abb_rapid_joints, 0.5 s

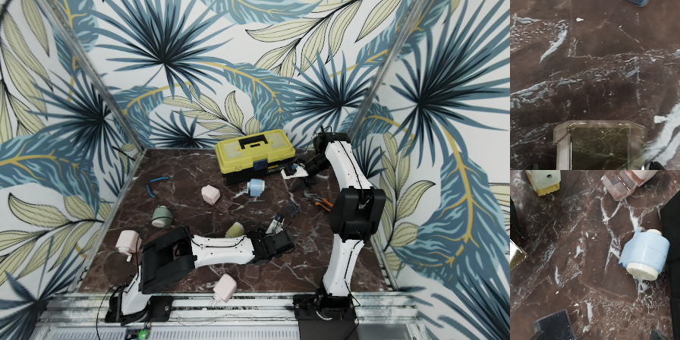R joints -2 120 115 -91 -39 -117, 385 -210 185, -6 64 -77, 93 32 19, 68. L joints -72 126 84 -22 -26 -40, 229 -146 20, 53 -25 -81, -44 -90 -2, 69. Camera -42 -63 801, 62 -2 -78, -1 -100 1
T_ROB_R: MoveAbsJ [-2.1,120.1,114.9,-91.0,-38.7,-117.5], vmax, fine, tool0;
T_ROB_R: g_MoveTo 68.0;
T_ROB_L: MoveAbsJ [-71.6,125.5,83.9,-21.7,-26.3,-39.6], vmax, fine, tool0;
T_ROB_L: g_MoveTo 69.3;

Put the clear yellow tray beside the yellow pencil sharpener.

T_ROB_R: g_MoveTo 68.8;
T_ROB_L: MoveAbsJ [-70.7,125.8,84.7,-21.6,-24.5,-38.4], vmax, fine, tool0;
T_ROB_L: g_MoveTo 29.5;
